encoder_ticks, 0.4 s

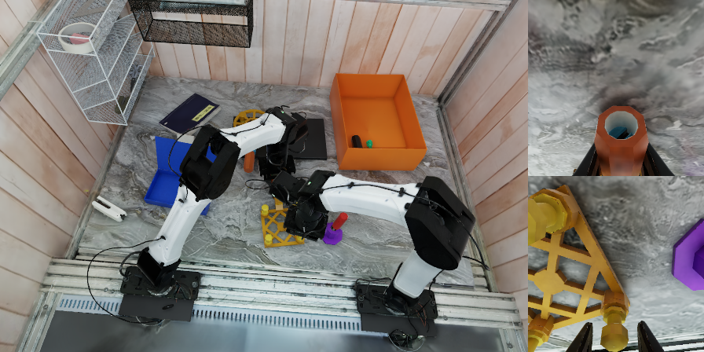R joints 59 98 62 -54 -1 71, 151 -56 49, -1 2 -100, -24 -97 -2, 37. L joints -38 135 111 -73 9 -48, 319 22 23, -18 -3 -98, 18 -98 -1, 29. Camera -186 33 894, 52 3 -85, 7 -100 1
2717,3161,2756,1435,2041,2859,37,1617,3588,3309,1217,2146,1498,29

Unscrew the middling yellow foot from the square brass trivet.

2719,3166,2771,1421,2040,2910,26,1617,3588,3309,1217,2146,1498,19
